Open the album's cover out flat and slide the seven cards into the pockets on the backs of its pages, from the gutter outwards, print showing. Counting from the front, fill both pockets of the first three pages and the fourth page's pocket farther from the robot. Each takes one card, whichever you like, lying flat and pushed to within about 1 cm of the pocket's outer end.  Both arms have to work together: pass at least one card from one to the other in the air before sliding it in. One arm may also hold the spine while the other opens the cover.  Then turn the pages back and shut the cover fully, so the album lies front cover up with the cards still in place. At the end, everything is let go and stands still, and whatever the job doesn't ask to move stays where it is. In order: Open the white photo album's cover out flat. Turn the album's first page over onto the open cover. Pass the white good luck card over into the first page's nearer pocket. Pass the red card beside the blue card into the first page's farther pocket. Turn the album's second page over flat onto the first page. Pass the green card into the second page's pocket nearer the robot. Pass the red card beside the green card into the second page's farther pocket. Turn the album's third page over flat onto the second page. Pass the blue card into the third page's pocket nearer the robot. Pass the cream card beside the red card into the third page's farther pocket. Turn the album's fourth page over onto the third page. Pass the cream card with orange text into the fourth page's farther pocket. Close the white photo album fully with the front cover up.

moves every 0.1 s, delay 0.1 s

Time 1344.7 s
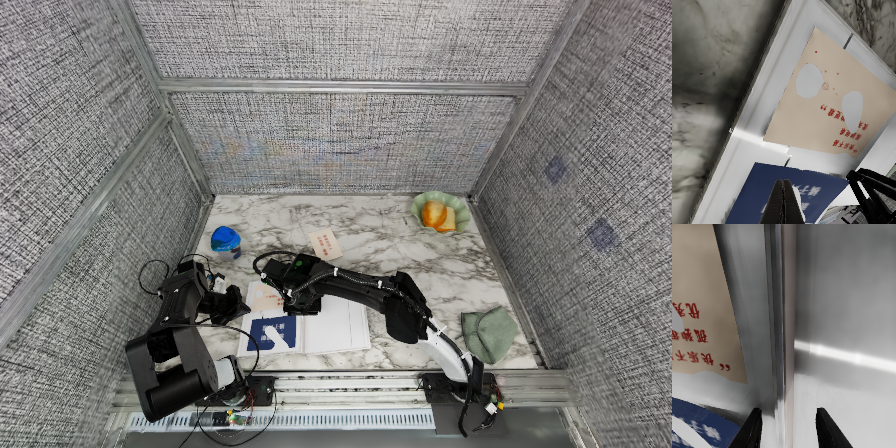C550 R475701332497600503600503504036 L435701335549584520570447549000

R496478482497501505500 L489510530513498501500
R496477488497502506500 L489509529514498501500
R496477488497501506500 L490503528513499501500
R496477488497501506500 L490501527513499502500
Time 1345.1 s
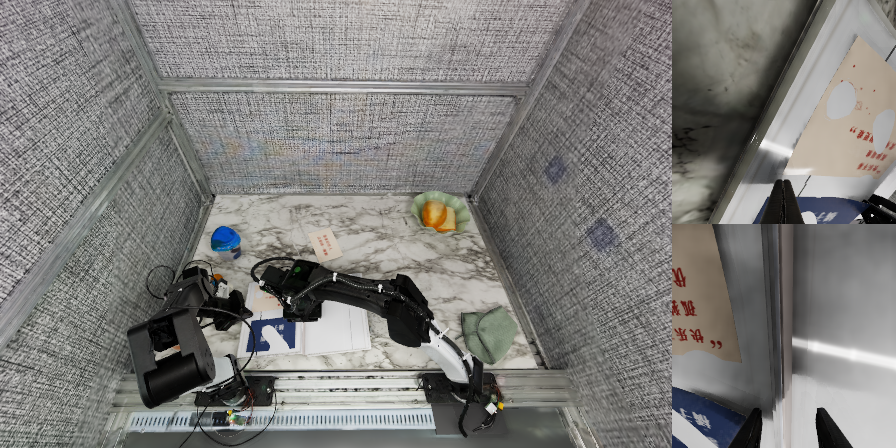C550 R475701330497600502600503504036 L434707335550584520569447549000

R496478490498501505500 L490501526513500502500
R494479494500501506500 L490502526512500502500
R493484500501501506500 L490502524511500503500
R493492504502501505500 L490502523511500504500
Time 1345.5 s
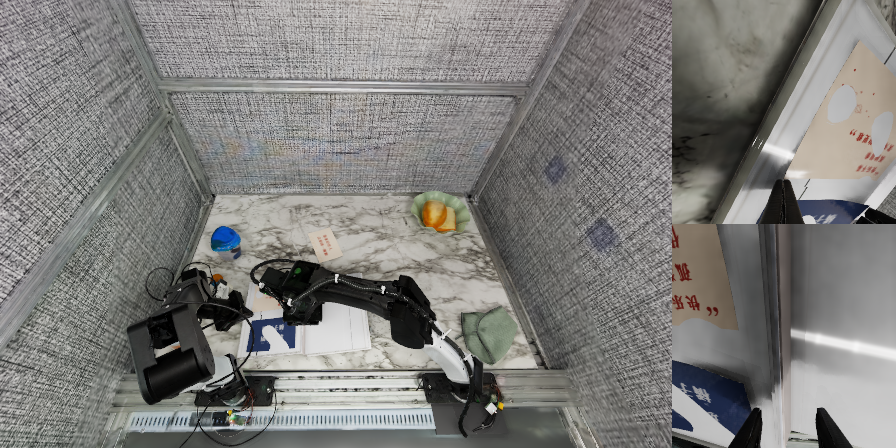C550 R476698326496600498600504503036 L434707336552582522567444549000

R494502504502500503500 L489503521510500506500
R495508505 L488504521510500506500
R496510505 L488504520509500506500
R496510505 L488504520509500506500
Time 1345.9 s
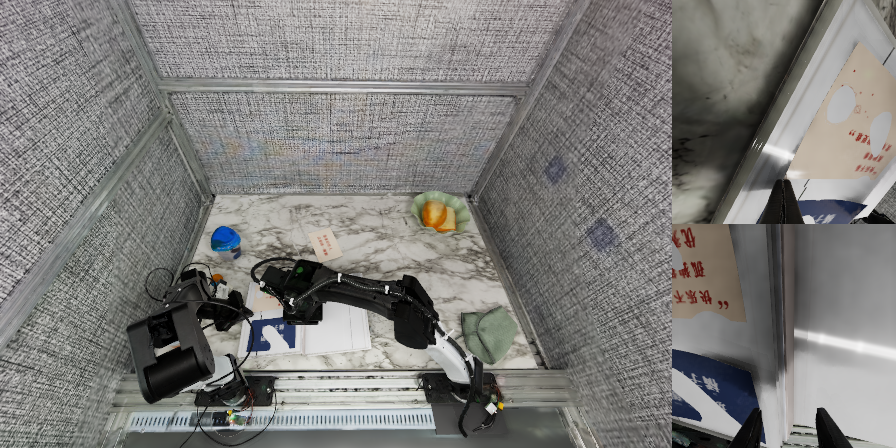C550 R476697326495600498600505503036 L434707336553582523566444549000

R495507505 L488504520509500506500
R494503505502500503500 L488504520509500506500
R493499506502500503500 L488504520509500506500
R494499506502500503500 L488504520509500506500
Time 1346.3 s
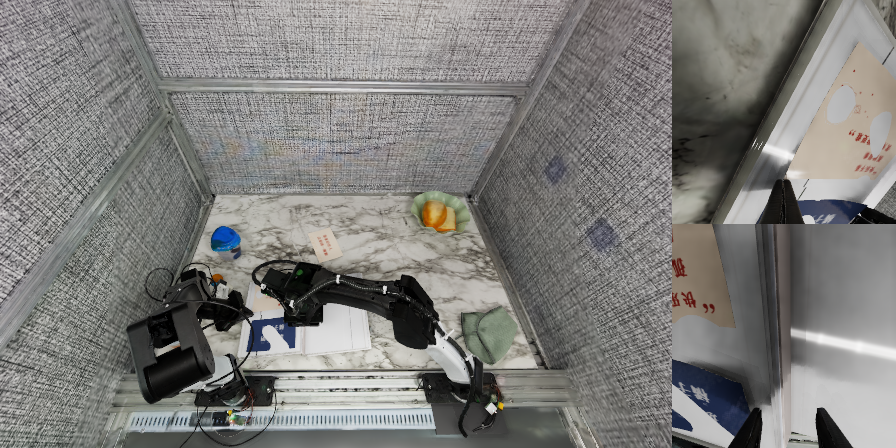C550 R476699326495600498600505503036 L434707336553582523566444549000

R495499506502500503500 L488504520509500506500
R495499505502500503500 L488504520509500506500
R496499505 L488504520509500506500
R497500504 L488504520509500506500
R499500503 L489504520509500506500
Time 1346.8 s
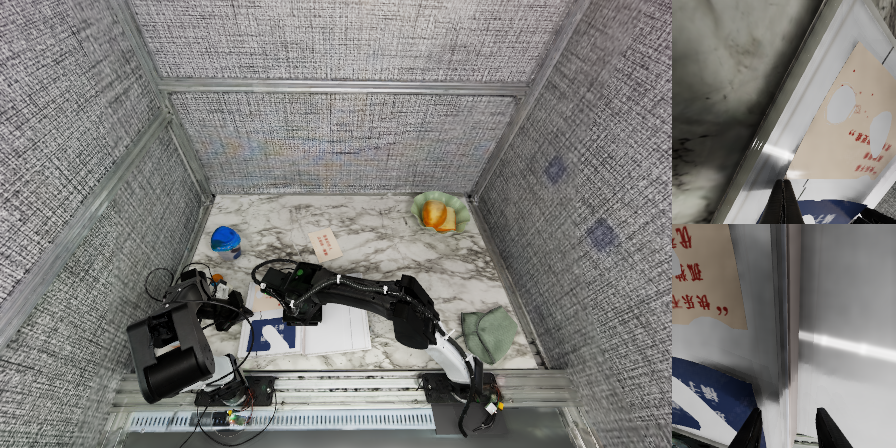C550 R475699326493600499600507503036 L434707336553582523567444549000

R500501503 L489504520509500506500
R501501502 L488504520509500506500
L488504520509500506500
L488504520509500506500
R500500500 L500500500500500500500
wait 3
L498503500500500502500
R499500502 L497505498499500503500
R499500502 L496506498498500503500
R499500502 L496506498498500503500
R498500501 L496505498498500503500
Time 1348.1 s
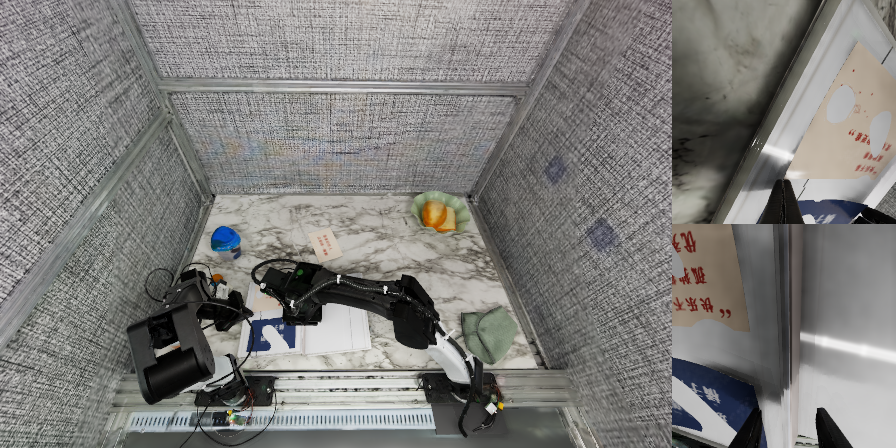C550 R474699326492600500600508503036 L434707336552582523567444549000

L496505498498500503500
L496506498498500503500
R501502500 L496506498498500503500
R501503500 L496505498498500503500
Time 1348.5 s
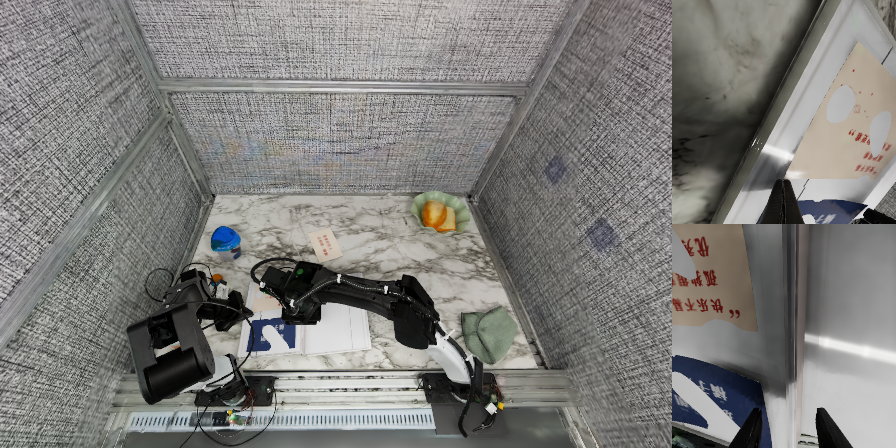C550 R474698327491600500600509503036 L434707336552582523567444549000

R501503499 L496505498498500503500
R501503499 L496506498498500503500
R501503499 L496506498498500503500
R501503500 L496505498498500503500
R501503500 L496505498498500503500
R501503500 L496506498498500503500
R501502500 L496505498498500503500
R501502500 L496505498498500503500
R500502500 L496505498498500503500
R500496500499499499500 L496505498498500503500
R500490500499498499500 L496506498498500503500
R503482500500498499500 L496506498498500503500
R507477500500499498500 L496505498498500503500
R522475502500499496491 L496505498498500503500
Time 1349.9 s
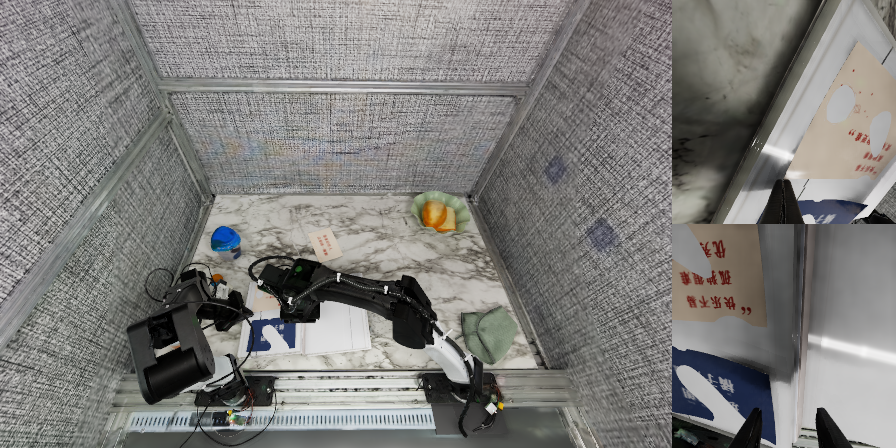C550 R473695327492600500600508505036 L434707336552582523567444549000

R534473504500500495491 L496506498498500503500
R547481506499500495488 L496506498498500503500
R552481508500501497493 L496505498498500503500
R551483508501500499500 L496506498498500503500
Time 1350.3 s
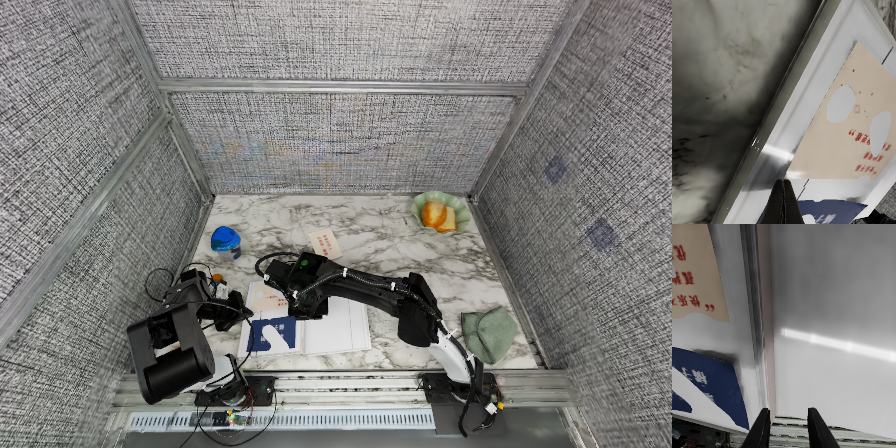C550 R485692328500600498600500505022 L434707336552582523567444549000

R545487509502499501492 L496505498498500503500
R541492509503499502492 L496505498498500503500
R541495510503499502495 L496506498498500503500
R527493508503499503500 L496505498498500503500
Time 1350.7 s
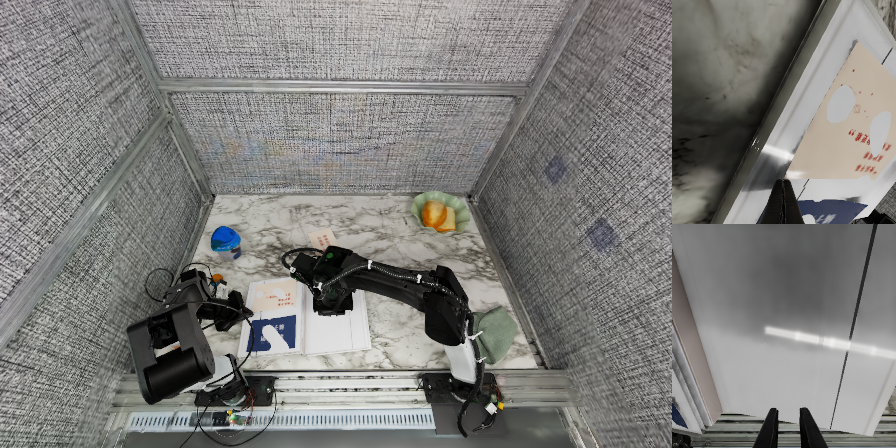C550 R499691330504600497600497504014 L434707336552582523567444549000

R527493508503499504494 L496505498498500503500
R530494508503499503494 L496505498498500503500
R541496507502499502500 L496505498498500503500
R529493508503499502500 L496505498498500503500
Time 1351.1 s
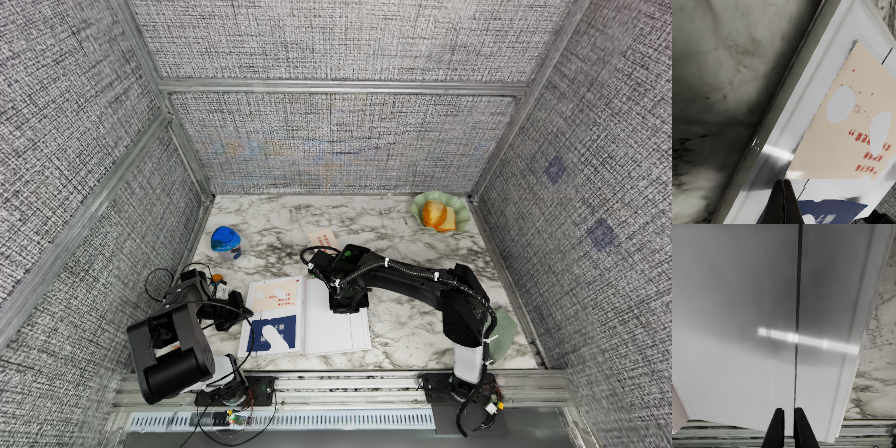C550 R512692332505600497600495504007 L434707336552582523567444549000

R529493508503499503493 L496505498498500503500
R531495507503498502493 L496506498498500503500
R539498505 L496505498498500503500
R531496506503499501500 L496505498498500503500
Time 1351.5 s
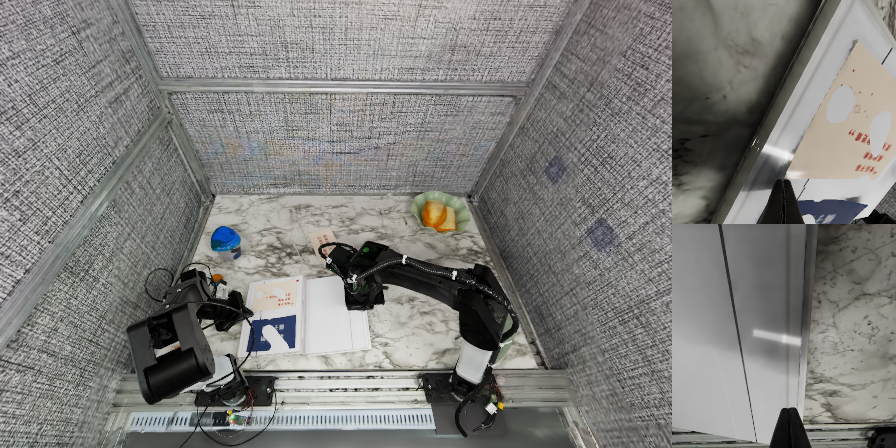C550 R520692334506600498600495504000 L434707336552582523567444549000

R517500505503499502500 L496505498498500503500
R505505502503498503500 L496505498498500503500
R501512500502499503500 L496505498498500503500
R501513500502499503500 L496506498498500503500
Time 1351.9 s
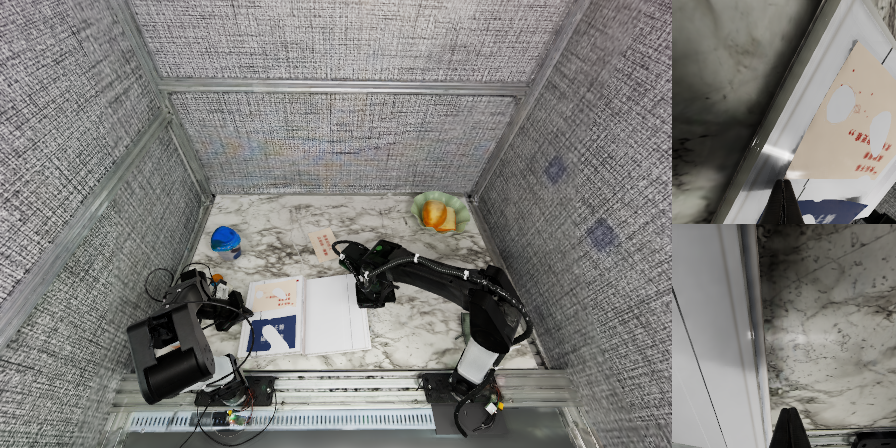C550 R527694336506600498600494504000 L434707336552582523567444549000

R499509501502500503500 L496505498498500503500
R498508501502500503500 L496505498498500503500
R497508500502500503500 L496505498498500503500
R498509499 L496505498498500503500
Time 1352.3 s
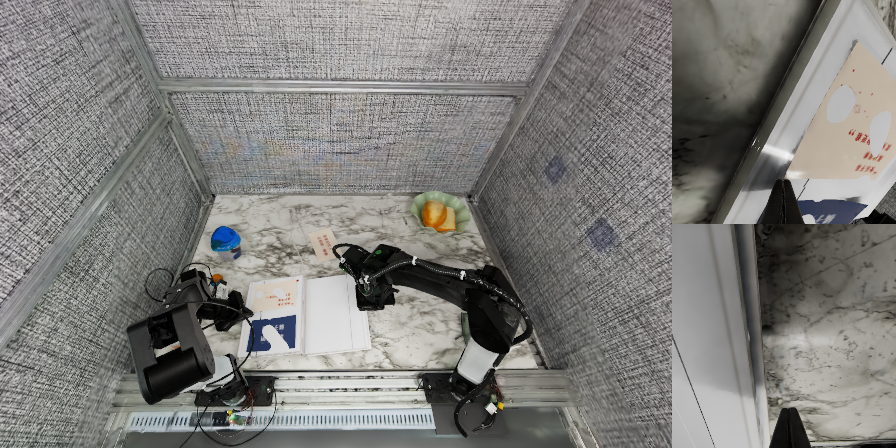C550 R526697336505600499600495505000 L434707336552582523567444549000

R499508499 L496505498498500503500
R498508499 L496505498498500503500
R497509498 L496505498498500503500
R496510498 L496505498498500503500
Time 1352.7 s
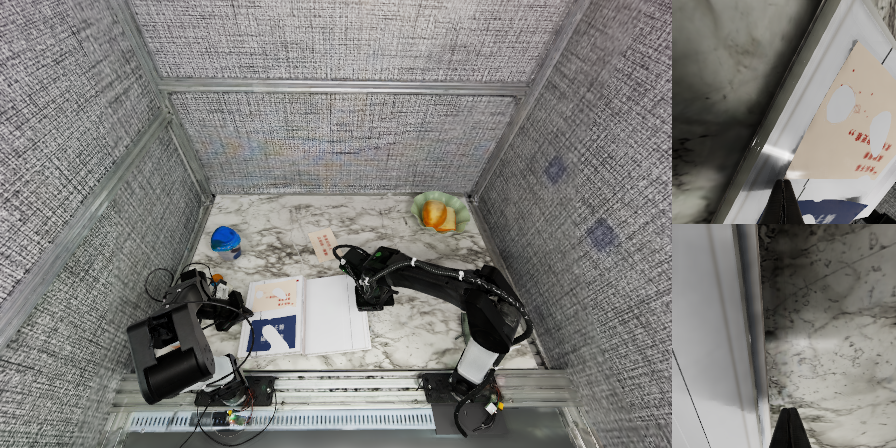C550 R526699337504600500600496505000 L434707336552582523567444549000

R497508497 L496505498498500503500
R498506496 L496506498498500503500
R499504496 L496505498498500503500
R500504496 L496505498498500503500
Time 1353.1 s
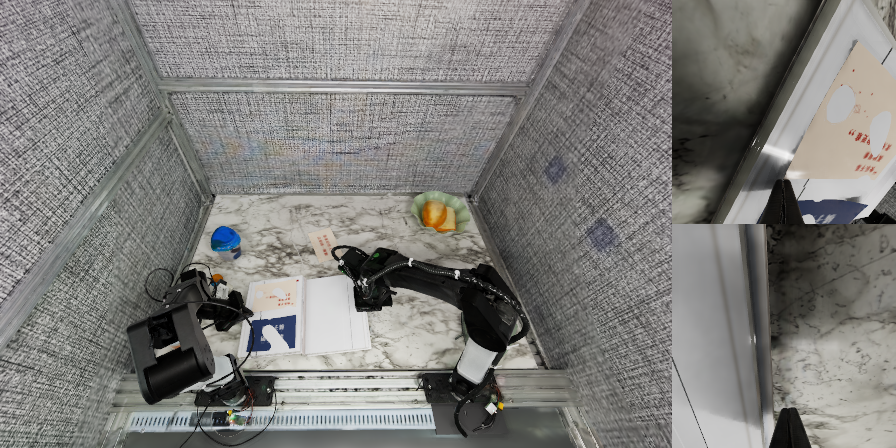C550 R525700337504600501600496505000 L434707336552582523567444549000

R501504495 L496505498498500503500
R501504495 L496505498498500503500
R501502496 L496506498498500503500
R499499498 L496506498498500503500
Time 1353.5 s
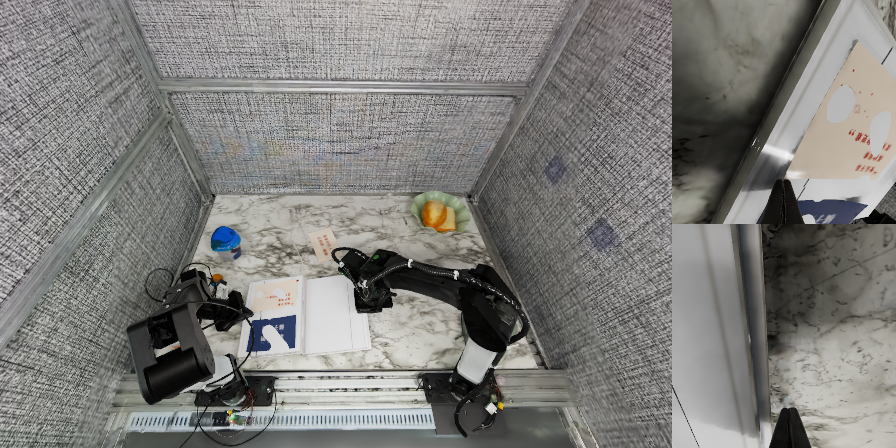C550 R525701336505600500600495505000 L434707336552582523567444549000

R499498500 L496505498498500503500
R499498499 L496505498498500503500
R499498499 L496506498498500503500
R499498499 L496505498498500503500
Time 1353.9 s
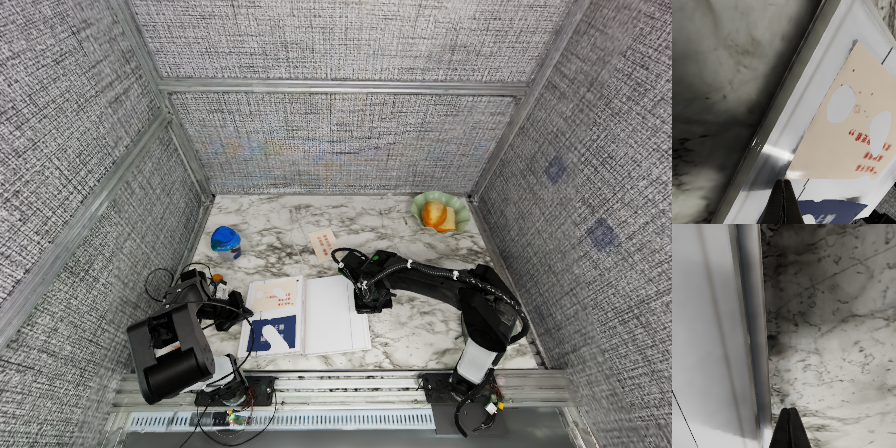C550 R525702336504600500600496505000 L434707336552582523567444549000

R499498500 L496505498498500503500
R500498500 L496505498498500503500
R500498500 L496505498498500503500
R500498500 L496505498498500503500
L496505498498500503500
L496506498498500503500
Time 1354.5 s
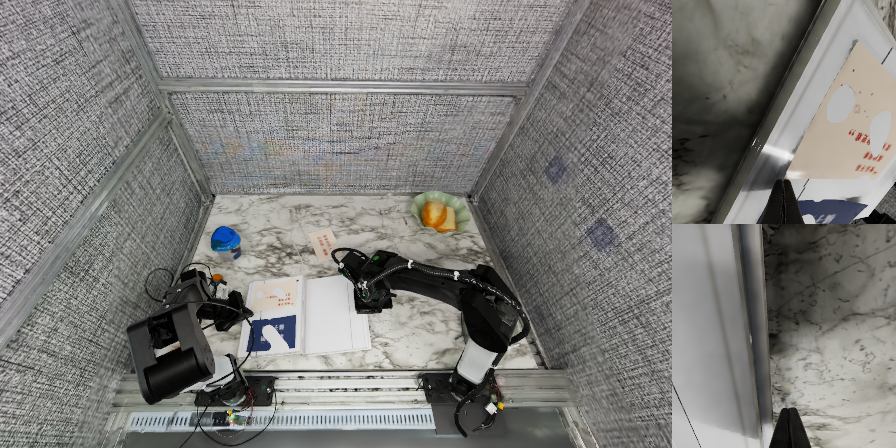C550 R525701336504600500600496505000 L434707336552582523567444549000

L496506498498500503500
L496505498498500503500
R489501500 L498504498498500502500
R478502500 L500503498499500501500
R474503500 L500504498
R475506501 L500504498
R477506501 L500504498
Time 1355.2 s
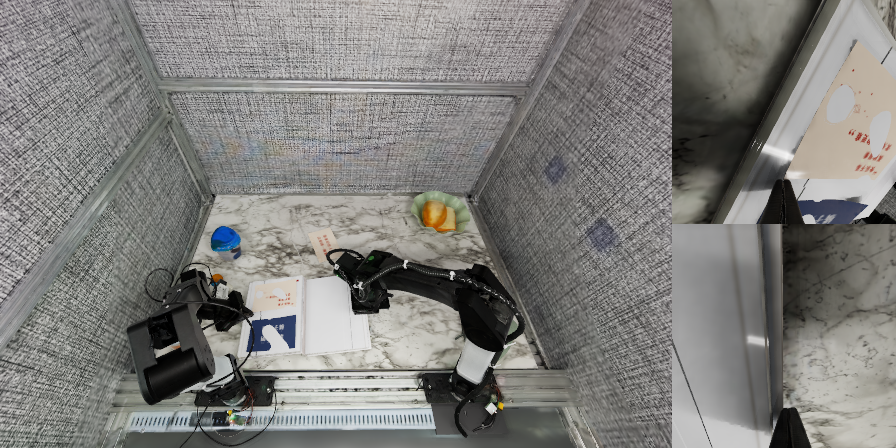C550 R524701335507600501600493505000 L434707336552582523567444549000

R477506502500500504500 L500504498
R477505502500500505500 L500504498
R477505502500499506500 L500504498
R477505502500499506500 L500504498
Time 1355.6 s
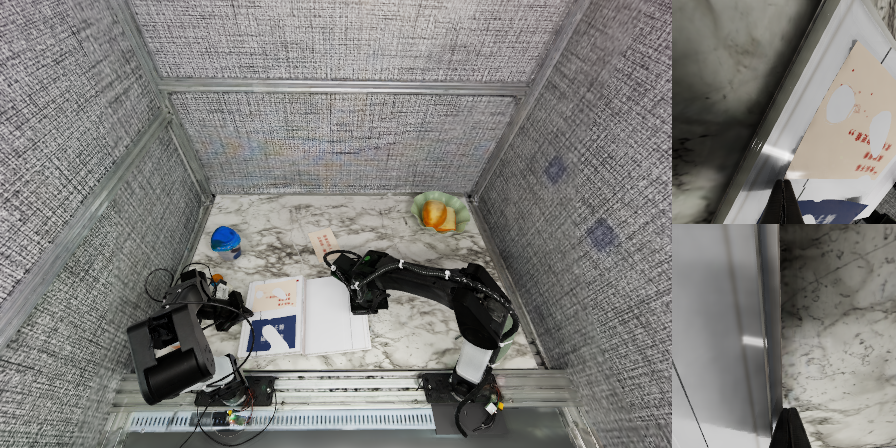C550 R524701335511599501599489504000 L434707336552582523567444549000

R477504502500499506500 L500504498
R477503502500500507500 L500503498
R477502503500500508500 L500504498
R477500503500500509500 L500504498
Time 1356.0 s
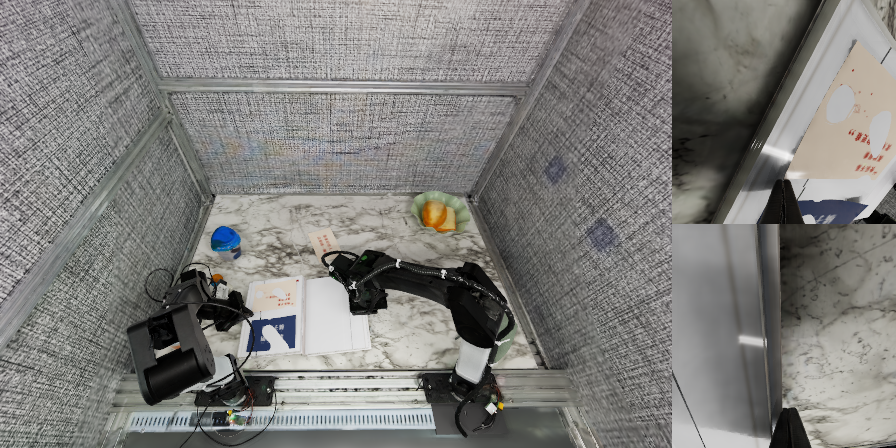C550 R524701335513599500599487504000 L434707336552582523567444549000

R477497503501499509500 L500504498
R475489503501499511500 L500504498
R474482503501499514500 L500504498
R470468504501499520500 L500504498
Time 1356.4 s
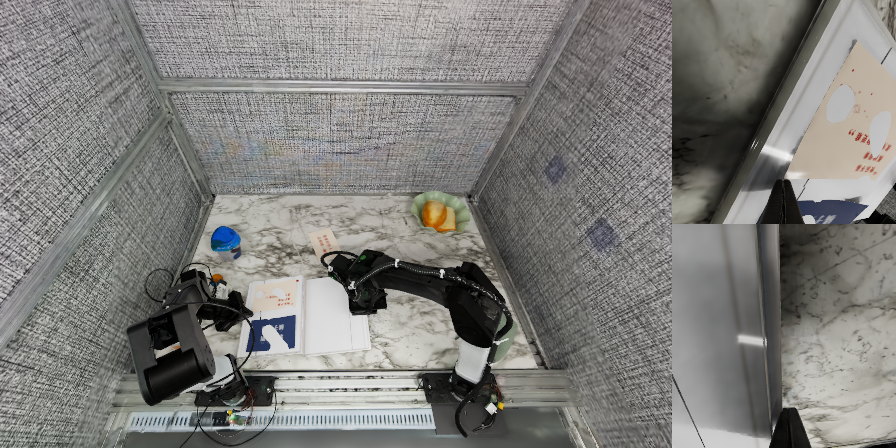C550 R523701335514599499599486504000 L434707336552582523567444549000

R467456504501499525500 L500504498
R471452504502499525500 L500504498
R473451504502499528500 L500492500
R468453504501499532500 L500481502500500500500
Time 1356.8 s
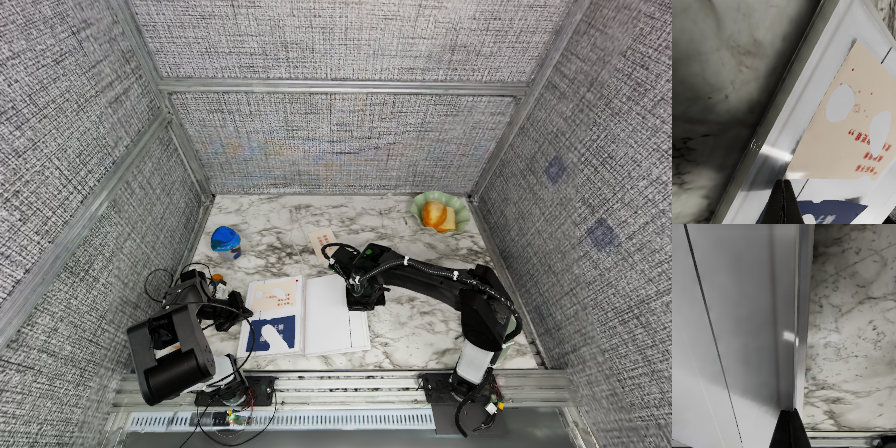C550 R518692335500600498600500503000 L434707336552582523567444549000

R462456504500498535500 L500464502
R461458505501498535500 L499448506
R466462505501499532500 L496441514507500501500
R472466504501500528500 L497443515508500501500
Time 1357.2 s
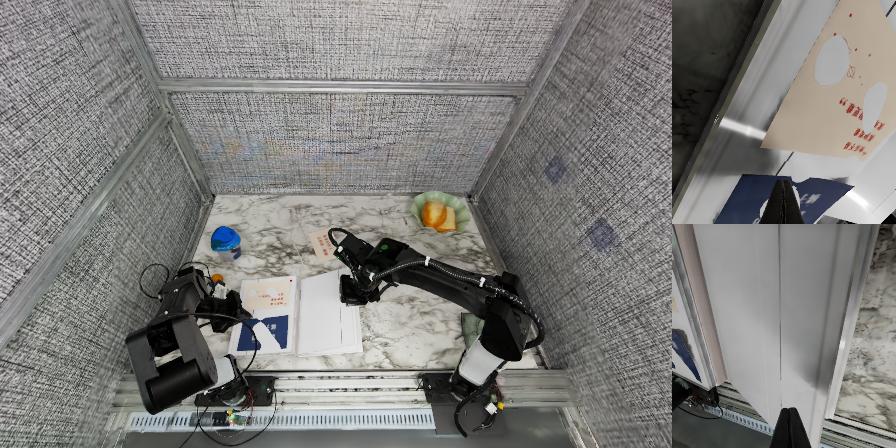C550 R505681334466594496594534505000 L435700332552584518567447552000

R479474503500501523500 L509450518509501497519
R482481504500502520500 L519454523512503493519
R485485505500503517500 L525455529515503491514
R494489505501503511500 L527452534518502488519
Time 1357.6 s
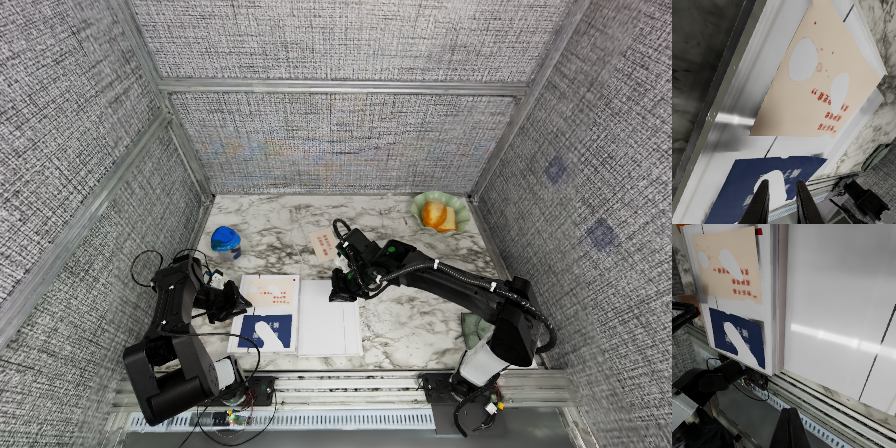C550 R493673333441580494580560505000 L438688334555582517568445548019

R502491506502504506500 L529449537519501487519
R509494507502504502500 L529448538520501487510
R513497507502504499500 L530446538520501486520
R514499506502504498500 L530445539521501486519
